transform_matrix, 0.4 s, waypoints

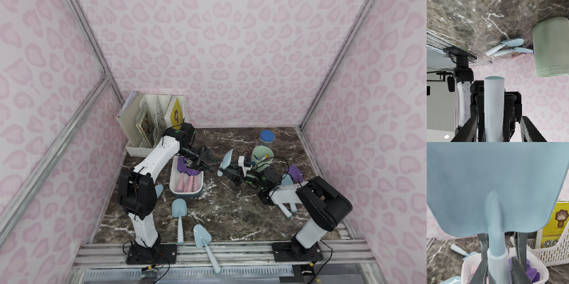R 282 7 244, 27 94 21, 96 -28 3, 20. L 301 47 221, -21 -81 -55, 96 -28 5, 44. Camera -119 60 894, 64 -2 -77, -2 -100 1
right matrix: -0.083 0.961 0.265 0.282 -0.197 -0.277 0.941 0.007 0.977 0.026 0.212 0.244; gripper: 0.020
left matrix: 0.192 0.960 -0.206 0.301 0.520 -0.277 -0.808 0.047 -0.832 0.048 -0.552 0.221; gripper: 0.044

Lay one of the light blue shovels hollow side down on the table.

right matrix: -0.082 0.962 0.262 0.281 -0.196 -0.273 0.942 0.007 0.977 0.026 0.211 0.244; gripper: 0.000
left matrix: 0.163 0.961 -0.223 0.284 0.507 -0.275 -0.817 0.012 -0.847 0.020 -0.532 0.206
